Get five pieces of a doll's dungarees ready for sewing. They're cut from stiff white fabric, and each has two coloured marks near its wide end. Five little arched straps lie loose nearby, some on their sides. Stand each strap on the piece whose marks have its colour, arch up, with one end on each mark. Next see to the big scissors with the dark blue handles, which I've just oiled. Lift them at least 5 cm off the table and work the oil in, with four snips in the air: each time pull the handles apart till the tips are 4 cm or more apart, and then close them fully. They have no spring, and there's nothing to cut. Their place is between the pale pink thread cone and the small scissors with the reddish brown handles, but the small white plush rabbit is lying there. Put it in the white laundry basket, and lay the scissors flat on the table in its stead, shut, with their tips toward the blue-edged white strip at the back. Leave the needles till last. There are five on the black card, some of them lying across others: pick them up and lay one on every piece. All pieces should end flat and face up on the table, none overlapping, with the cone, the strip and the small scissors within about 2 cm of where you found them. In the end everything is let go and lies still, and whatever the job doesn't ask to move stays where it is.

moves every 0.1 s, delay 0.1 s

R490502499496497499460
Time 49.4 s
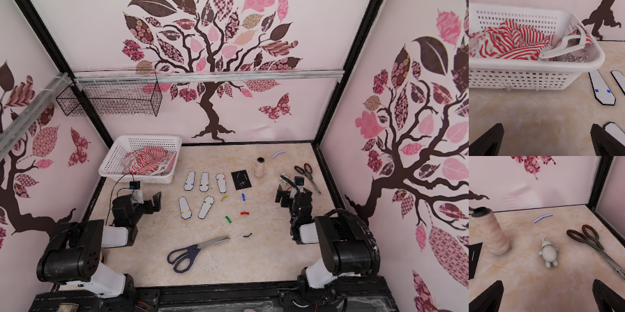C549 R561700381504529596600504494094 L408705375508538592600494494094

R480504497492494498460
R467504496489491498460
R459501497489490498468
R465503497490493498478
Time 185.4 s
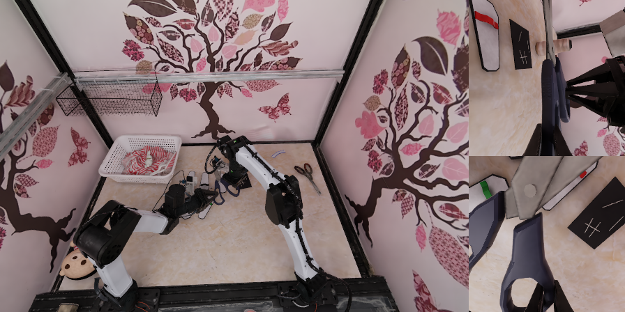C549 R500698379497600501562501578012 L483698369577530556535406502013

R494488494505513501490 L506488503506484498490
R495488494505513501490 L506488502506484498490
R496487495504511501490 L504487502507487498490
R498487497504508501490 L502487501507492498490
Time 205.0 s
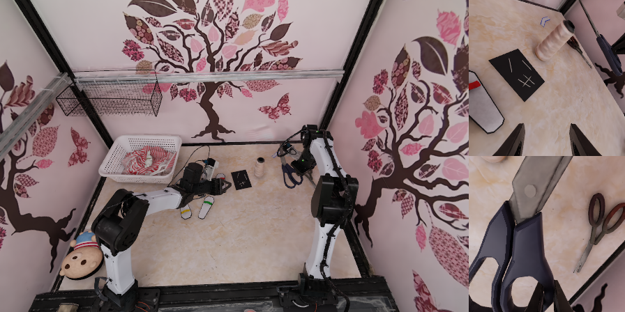C549 R572696393498599510582496558012 L493700384575550543566445449050

R504531512495501501490 L511518507505515514500
R502535512496501501490 L511519507505515514500
R502538511 L510521506505516515500
R502535510499502500490 L510520505504515514500
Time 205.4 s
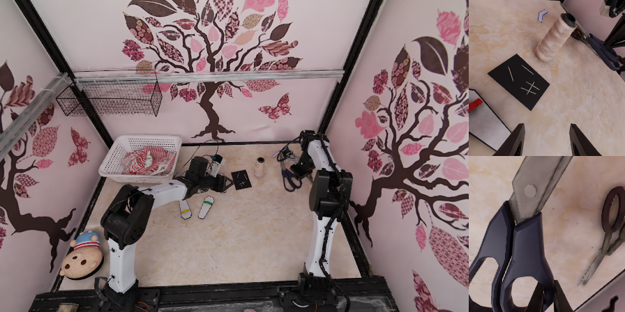C549 R573707395497600504582500558012 L496701389573556538566457438050

R501540508 L511521505505516514500
R500546506 L512522505505516515500
R500544504 L512521504504515514500
R501532504 L513524505505516516500
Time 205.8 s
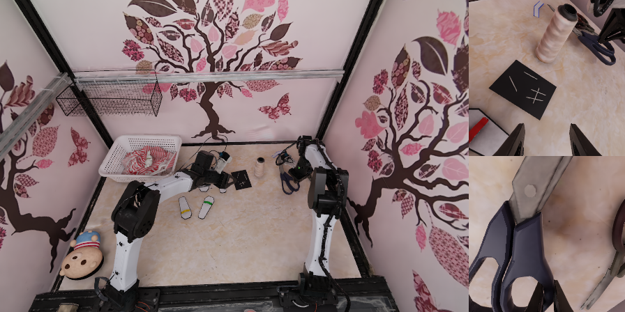C549 R573718397497600503582500558012 L499703394570562534562469428050

R501517504 L513526507506517518500
R501507504 L510524503504514515500
R501505502 L511526499504514515500
R501505499 L509527496503514515500
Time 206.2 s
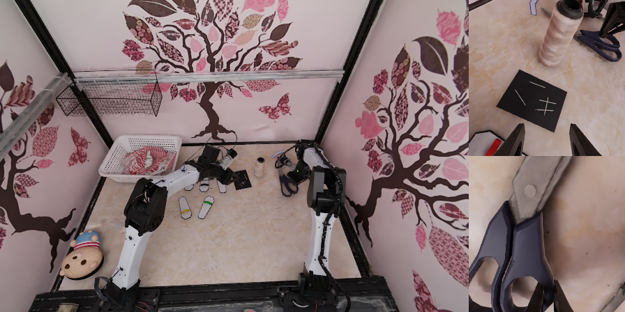C549 R573721398498600505582499558012 L501706398566569531557481420050

R501505498 L512525501503514514500
R500505497 L509522498502511511500
R500505498 L506523495501510510500
R500504498 L506523492500509509500
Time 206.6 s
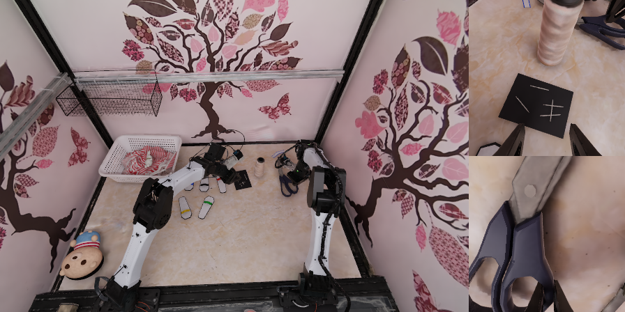C549 R573722398497600504582500557012 L503709401561574528551491415050

R500503498 L508522495501509509500
R500502499 L510522495501509509500
L510523495501509509500
L509522494501509508500
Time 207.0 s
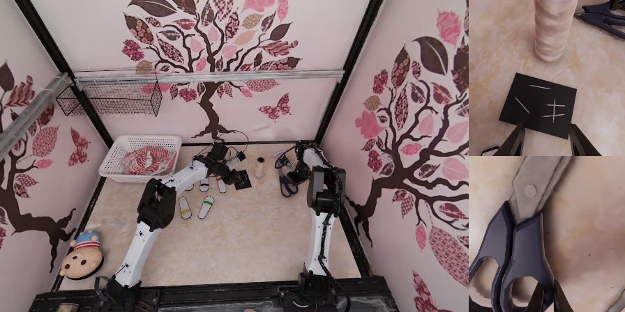C549 R573723397497600504583500556012 L505711402558577528547497412050

L506520493500507506500
L504518492499506505500
L504515493499504503500
L505514494499504502500
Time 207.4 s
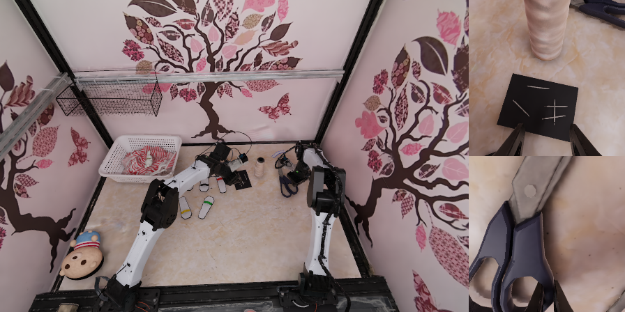C549 R573723397497600504583500556012 L505713402556579527544499410050

L505514494498504502500
L505513495498503501500
L504509495
L502502497
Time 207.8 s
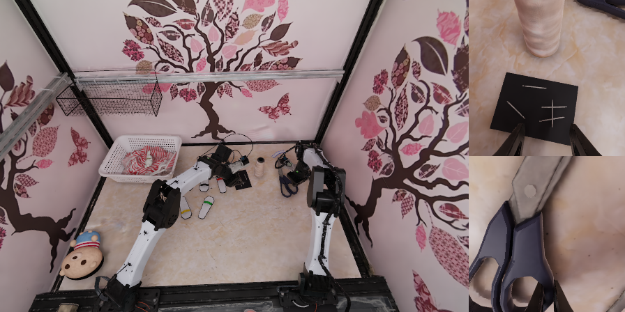C549 R573723398497600504583500556012 L506717400555580524542499409050

L501498499
L501498499
L500498499
hold
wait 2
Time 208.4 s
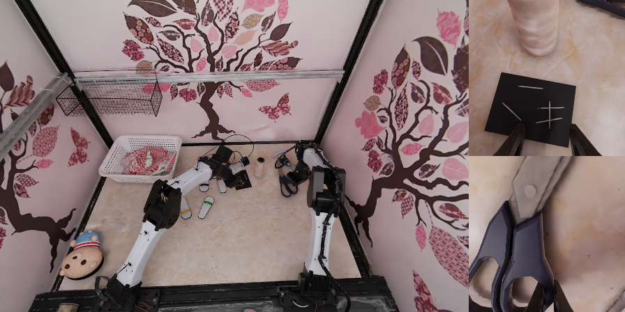C549 R573723398497600504583500556012 L507716400555580524541499409050

hold
R500500500500500500515 L500499500500500500464
R500500500500500500515 L500499500500500500464
R500500500500500500513 L500499500500500500480
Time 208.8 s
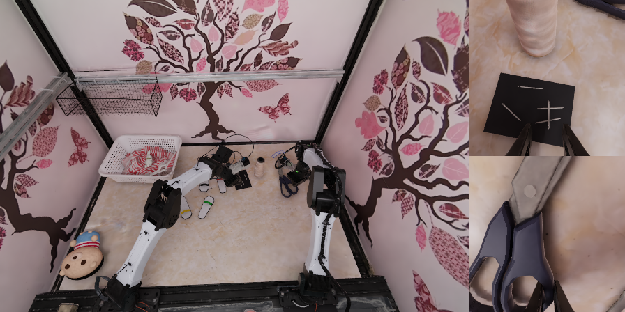C549 R573723398497600504583500556025 L507716400555580523541498409015

hold
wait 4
R503488502502500499500 L504506501
R505476504504501498500 L508513502
R503462502507504500500 L511520504
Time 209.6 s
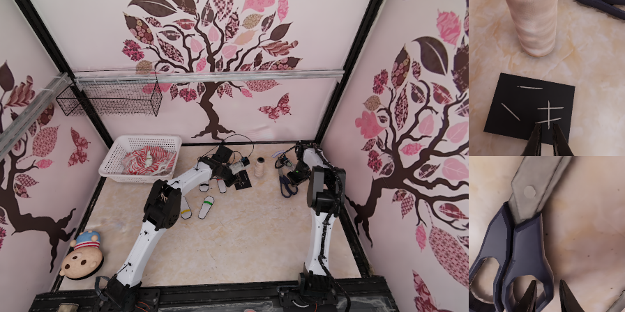C549 R573722398497600504583500556025 L507717400555580523541498409015

R502449500510507502500 L514526505
R497440492514512504500 L512521505
R492439484517515506500 L507513505
R491453484514514506500 L504503506
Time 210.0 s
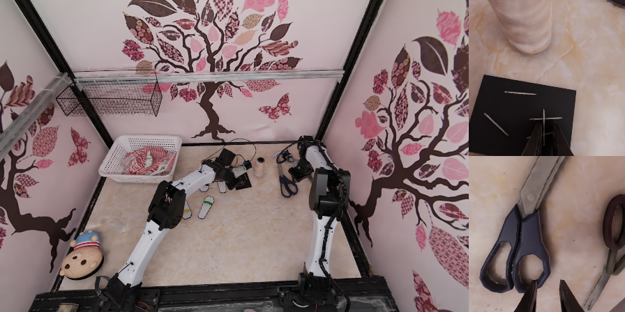C549 R573710395496599513587497550025 L510722399555581521539497408015

R486464483515514507500 L503502506
R482472483516515508500 L503503506
R483480482513513507500 L502503506
R481475485516514507500 L502503505
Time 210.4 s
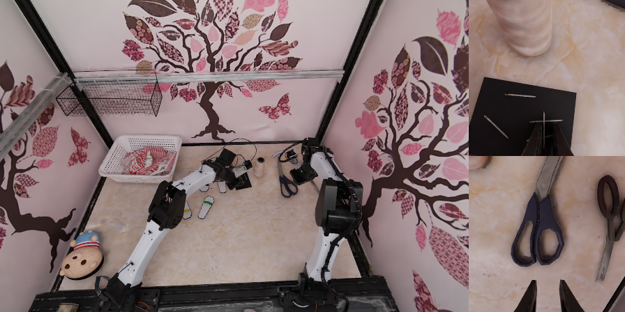C549 R569703386493597523593498537025 L510722400556580522540498408015

R480474490518513507500 L501504503
R480478485516513507500 L500503502
R487480494513510506500
R490482498510507504500
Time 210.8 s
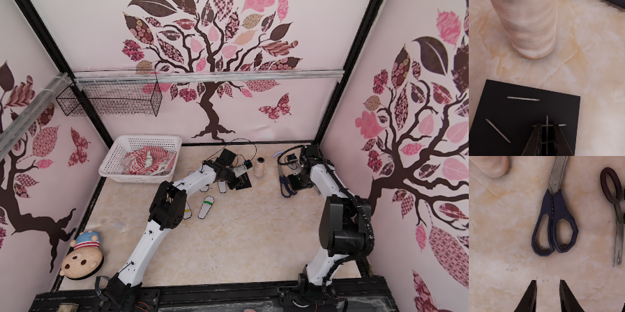C549 R564698380492594534596499526025 L510723401556580523541498409015

R491485497507504503500
R490488492505502502500
R490487491505501501500
R492487493504501501500
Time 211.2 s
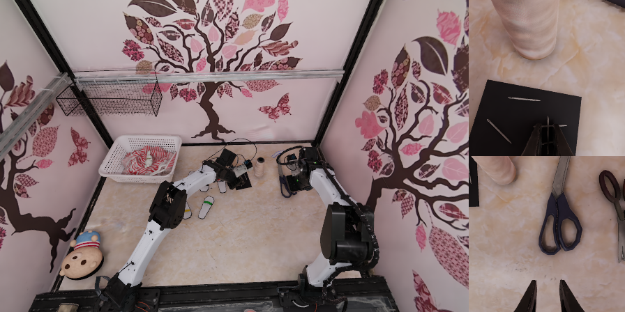C549 R561696378491592537597500524025 L510723401556580524541499409015

R494488493504501500500
R495490492503501500500
R495490490
R496490491
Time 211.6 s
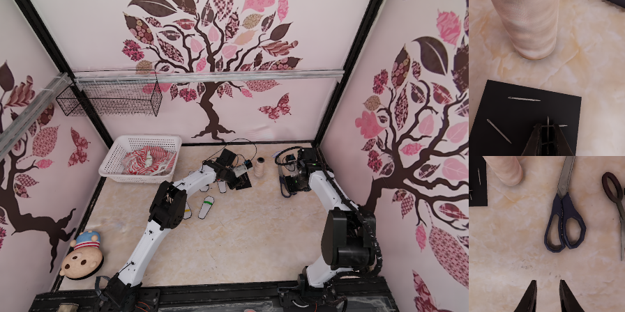C549 R559695376490592538597501524025 L510723401556580524541499409015

R497492494
R499494495
R501495496
R501495497
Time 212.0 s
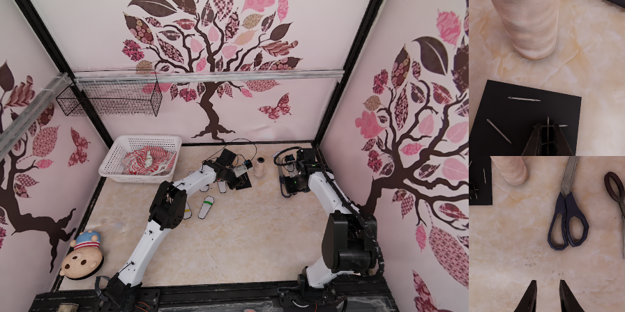C549 R558694375489592538597501524025 L510723401556580524541499409015

R501494498
R501494498
R501494498
R501495500
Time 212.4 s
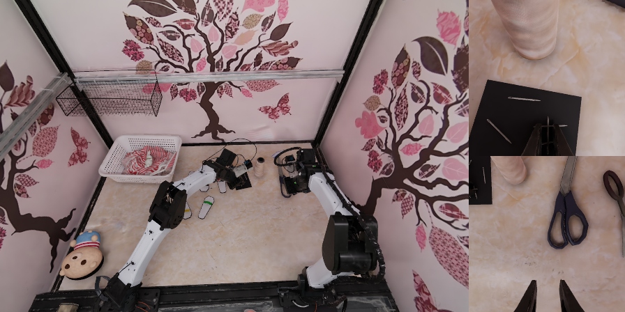C549 R558693375490591539597500524025 L510723401556580524541499409015

hold
hold
hold
hold
L500501500500500500486
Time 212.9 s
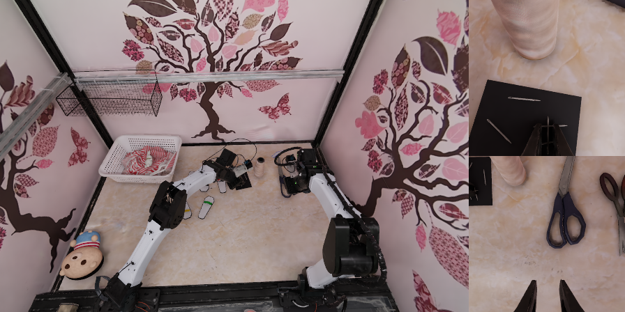C549 R559693375491591540597500523025 L510723401556580524541499409015

L500501500500500500486
hold
hold
hold
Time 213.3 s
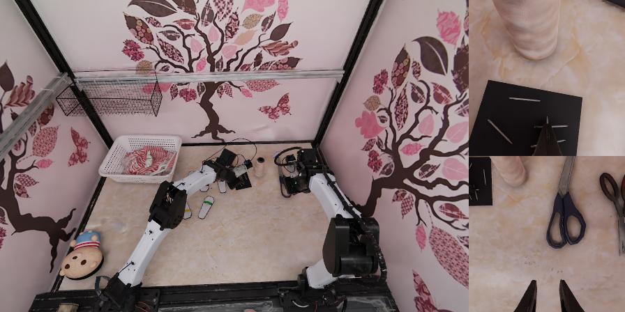C549 R559692375491591540597500523025 L510723401555580524541499409000

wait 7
L499481503503499499500
L498461506506499497500
L493452503505494497500
L488442501505489497500
L480437501505482496500
L475435505507477495500
L469445509507473495500
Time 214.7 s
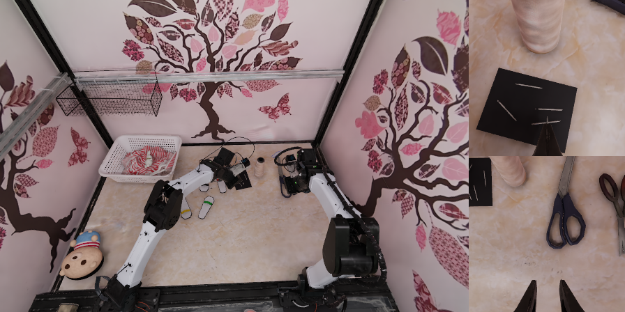C549 R559692375491591540597500523025 L505715399552581529551498414000

L465456513507471496500
L463465515506470496500
L460469516506470496500
L457469518507469496500
